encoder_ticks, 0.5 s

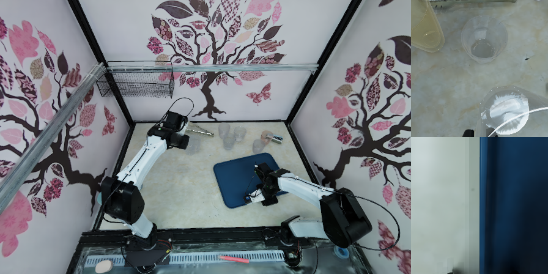R joints 22 76 35 -49 0 -82, 166 -238 18, -1 0 -100, 97 23 -1, 37. L joints -21 93 88 -51 1 0, 393 164 222, 52 -19 -83, -34 -94 0, 8. Camera -132 69 878, 64 -2 -76, -3 -100 1
2301,2918,2446,1491,2050,1121,37,1809,3109,3047,1472,2059,2053,8

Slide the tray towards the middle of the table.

2301,2920,2445,1494,2050,1121,0,1809,3109,3047,1472,2059,2053,0
